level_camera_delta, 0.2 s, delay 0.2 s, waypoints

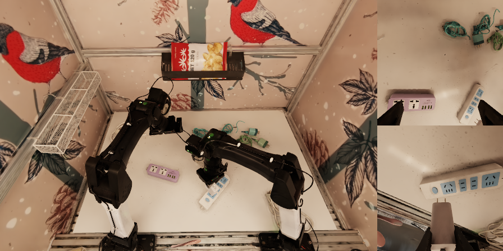R 86 739 313, 5 98 -19, 83 7 56, 27. L -82 651 518, 32 89 32, 95 -29 -12, 92. Camera 882, -1 77 64, 100 1 0

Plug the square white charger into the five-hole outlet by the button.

R516538492499471489473 L530488500447458453501
